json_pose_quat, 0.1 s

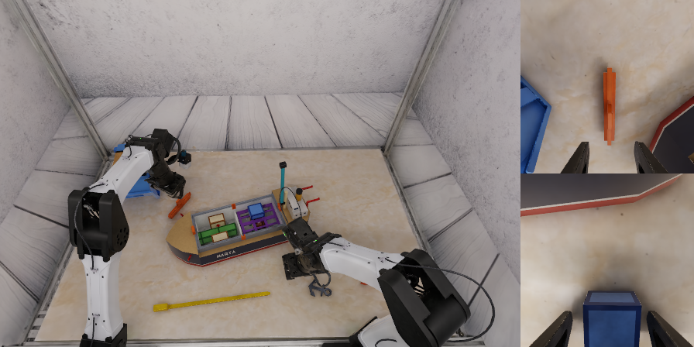R 236 -175 19, 28 5 -96, 16 -99 -1, 71. L 466 227 95, 15 -8 -99, -50 -87 0, 39. Camera -136 -49 865, 66 -1 -75, -2 -100 -1
{"right": {"position": [0.236, -0.175, 0.019], "rotation": [0.015, -0.987, -0.080, -0.141], "gripper": 0.071}, "left": {"position": [0.466, 0.227, 0.095], "rotation": [0.021, 0.963, -0.257, 0.083], "gripper": 0.039}}

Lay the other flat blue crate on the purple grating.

{"right": {"position": [0.236, -0.174, 0.019], "gripper": 0.068}, "left": {"rotation": [0.022, 0.963, -0.257, 0.082], "gripper": 0.038}}
